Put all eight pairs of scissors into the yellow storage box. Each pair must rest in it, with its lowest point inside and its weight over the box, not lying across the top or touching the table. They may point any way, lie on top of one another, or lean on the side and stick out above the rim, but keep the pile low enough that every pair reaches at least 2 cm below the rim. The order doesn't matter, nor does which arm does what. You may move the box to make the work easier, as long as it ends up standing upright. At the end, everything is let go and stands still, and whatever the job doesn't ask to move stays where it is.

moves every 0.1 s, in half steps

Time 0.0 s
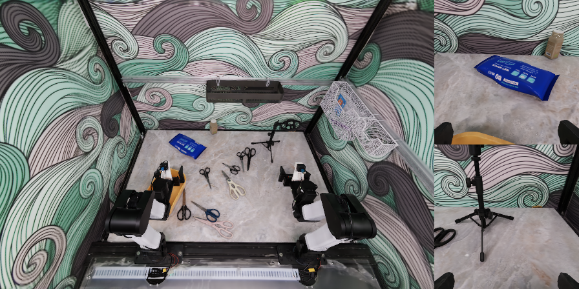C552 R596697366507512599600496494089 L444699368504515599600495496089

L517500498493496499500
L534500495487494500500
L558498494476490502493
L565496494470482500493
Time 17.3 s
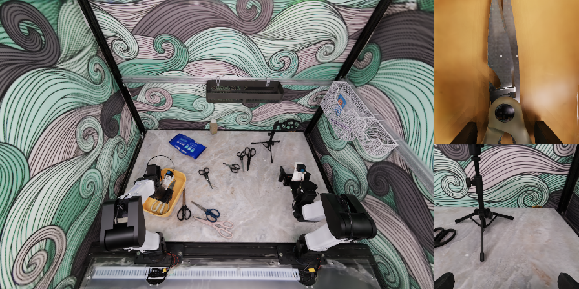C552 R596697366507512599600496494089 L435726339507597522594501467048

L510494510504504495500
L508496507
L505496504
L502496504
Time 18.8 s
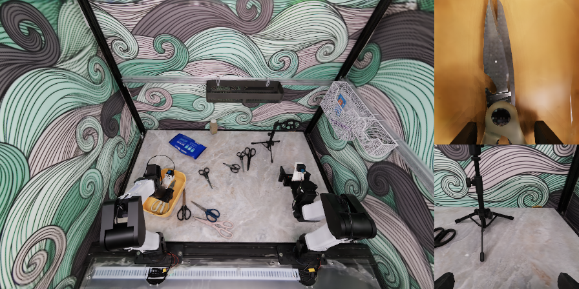C552 R596697366507512599600496494089 L436725340509597524594499465048

L498428501
L500402496500496500500
L503388489497486499500
L508388482493474499500
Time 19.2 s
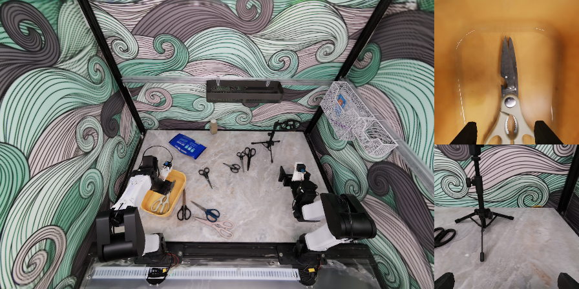C552 R596697366507512599600496494089 L436709344508595530594502467048

L525414480487468498500
L536436483486466499500
L550468491486464499500
L555486505487460500500
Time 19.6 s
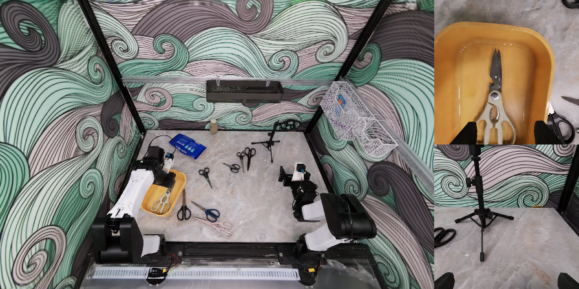C552 R596697366507512599600496494089 L444697345507595529597500477048

L559506516488458499500
L556514524489456501500
L555516530494456501500
L556516536497456504500
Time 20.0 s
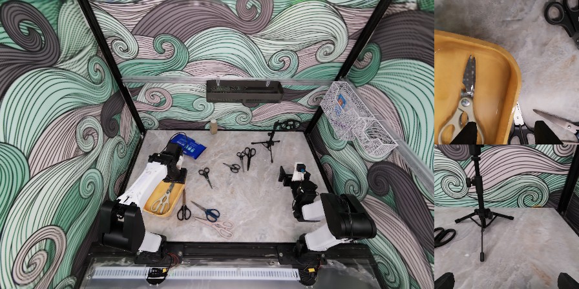C552 R596697366507512599600496494089 L457699349505597525599498490048

L556518540500456504500
L557520542502456504500
L555522543504456503500
L555524543504456503500
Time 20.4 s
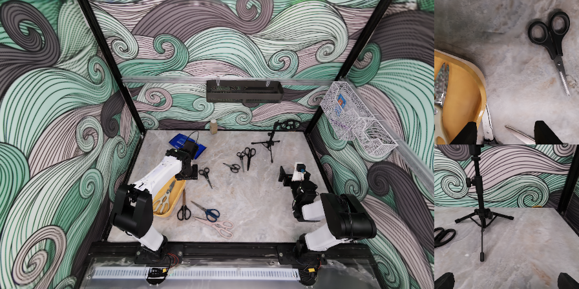C552 R596697366507512599600496494089 L468702354501597524600498505048

L555528543504456503500
L555530543503458505500
L532522530503466505500
L526522527503470505500
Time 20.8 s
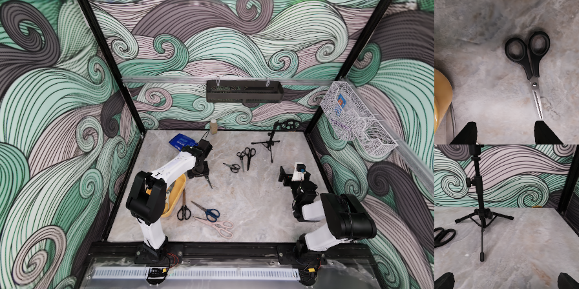C552 R596697366507512599600496494089 L478706360498597524598498518048

L521520523503470505500
L525522525503472505500
L517520516501480506500
L511518512501482506500
